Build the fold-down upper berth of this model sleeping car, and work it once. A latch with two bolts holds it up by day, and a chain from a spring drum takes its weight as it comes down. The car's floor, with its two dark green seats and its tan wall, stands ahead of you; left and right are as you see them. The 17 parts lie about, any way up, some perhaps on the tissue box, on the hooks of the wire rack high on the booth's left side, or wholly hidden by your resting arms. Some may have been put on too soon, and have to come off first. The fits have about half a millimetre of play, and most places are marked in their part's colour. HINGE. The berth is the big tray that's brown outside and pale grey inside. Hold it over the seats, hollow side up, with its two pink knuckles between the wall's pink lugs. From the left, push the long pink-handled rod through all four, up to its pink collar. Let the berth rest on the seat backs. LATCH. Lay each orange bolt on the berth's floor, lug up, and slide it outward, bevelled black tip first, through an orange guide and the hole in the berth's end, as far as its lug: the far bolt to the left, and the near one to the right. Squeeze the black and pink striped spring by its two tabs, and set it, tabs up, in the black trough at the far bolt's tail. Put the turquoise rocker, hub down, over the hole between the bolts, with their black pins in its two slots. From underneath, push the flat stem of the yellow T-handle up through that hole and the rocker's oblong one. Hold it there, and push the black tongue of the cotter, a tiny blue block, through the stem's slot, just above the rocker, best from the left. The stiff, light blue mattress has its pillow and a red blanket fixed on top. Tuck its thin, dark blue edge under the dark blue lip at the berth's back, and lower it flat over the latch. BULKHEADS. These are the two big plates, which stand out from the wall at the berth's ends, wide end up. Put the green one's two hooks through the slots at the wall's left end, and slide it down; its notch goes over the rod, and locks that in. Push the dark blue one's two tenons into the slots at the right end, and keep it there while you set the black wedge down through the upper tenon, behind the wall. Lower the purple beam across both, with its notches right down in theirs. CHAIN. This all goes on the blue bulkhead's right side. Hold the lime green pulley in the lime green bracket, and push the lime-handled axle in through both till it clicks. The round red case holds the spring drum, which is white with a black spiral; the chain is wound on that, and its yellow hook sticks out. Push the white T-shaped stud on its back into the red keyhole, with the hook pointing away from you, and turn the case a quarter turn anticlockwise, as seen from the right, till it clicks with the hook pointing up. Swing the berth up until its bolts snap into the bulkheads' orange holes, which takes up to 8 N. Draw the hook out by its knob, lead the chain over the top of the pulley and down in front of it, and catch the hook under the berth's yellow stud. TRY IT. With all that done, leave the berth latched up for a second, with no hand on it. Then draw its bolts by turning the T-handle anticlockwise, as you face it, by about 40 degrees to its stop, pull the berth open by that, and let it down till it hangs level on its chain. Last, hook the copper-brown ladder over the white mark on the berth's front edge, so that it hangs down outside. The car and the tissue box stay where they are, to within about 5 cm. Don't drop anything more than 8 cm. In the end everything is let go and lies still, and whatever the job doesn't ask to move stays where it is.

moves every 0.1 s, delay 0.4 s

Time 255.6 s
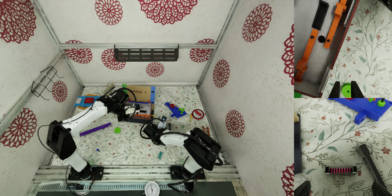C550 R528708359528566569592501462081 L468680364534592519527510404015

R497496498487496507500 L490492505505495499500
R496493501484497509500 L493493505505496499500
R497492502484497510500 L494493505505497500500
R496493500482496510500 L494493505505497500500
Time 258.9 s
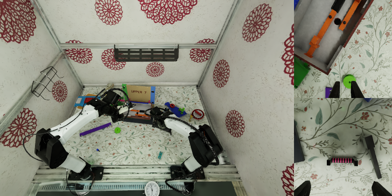C550 R527705360511593535594502465081 L460678364533590528541513410015

R505522499496499498500
R505521498496499498500
R505522497496499498500
R506522496496499498500
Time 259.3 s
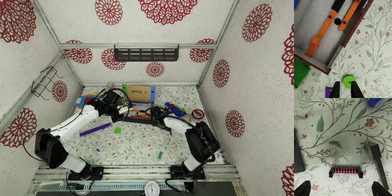C550 R527709364511593536594503465081 L460678364533590528541513410015

R507522495496500498500
R506519495496500498500
R505517494495500498500
R505515493495499498500
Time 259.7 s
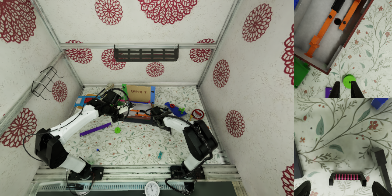C550 R528711366511593536594503465081 L460678364533590528541513410015

R506514493495499498500
R505513493496499498500
R505513493496500498500
R504512492496500498500
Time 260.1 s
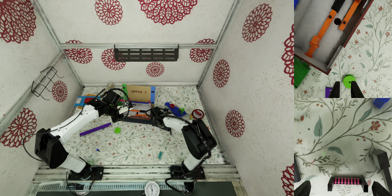C550 R528713366511593536594503465081 L460678364533590528541513410015

R503508494497500499500
R502504497
hold
hold
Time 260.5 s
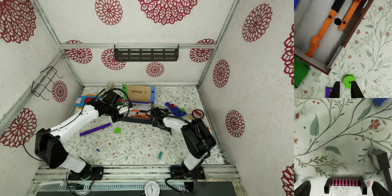C550 R529715365512593535594501465081 L460678364533590528541513410015

hold
hold
R500500500500500500460
R500500500500500500460
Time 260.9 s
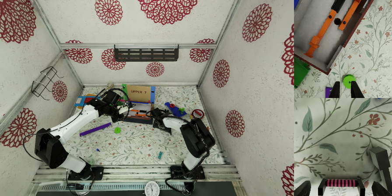C550 R529716364512594533594500465081 L460678364533590528541513410015

R500500500500500500476
hold
hold
hold
hold
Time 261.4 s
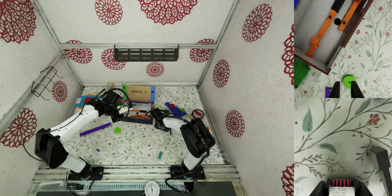C550 R529716364512594533594500465042 L460678364533590528541513410015

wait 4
R500488500
R500477500
R500466499
R499457502
R499464502
R500477500
R501489497
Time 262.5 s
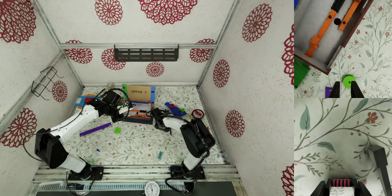C550 R530715364513594531594498465041 L460678364533590528541513410015

R501491498
R499490500
R498490501
R498490502
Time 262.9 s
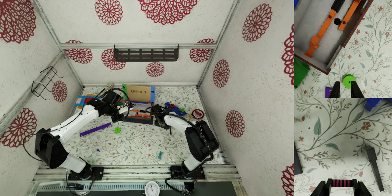C550 R529707364513594533594500465041 L460678364533590528541513410015

R498491503
R498495502
R499498501
hold
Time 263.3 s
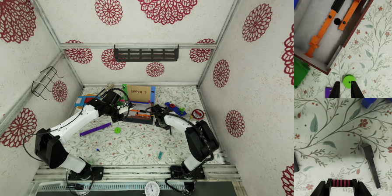C550 R530707364513594531594498465041 L460678364533590528541513410015

hold
R494487497500499500500 L490500498500496499500
R489473494501498500500 L480500495500492498500
R485463492502498500500 L472499494500488498500
